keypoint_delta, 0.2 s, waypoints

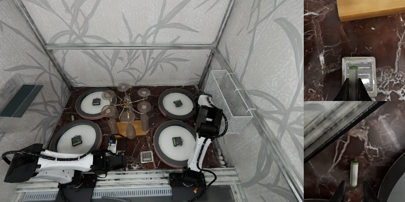R 342 859 498, 18 97 -14, -57 -1 -82, 28. L -209 853 260, 2 85 53, 100 0 -5, 14. Camera 904, 1 78 63, 100 -1 0

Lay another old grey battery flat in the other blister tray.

R500500500503500504497500496 L499502499484499502512499501
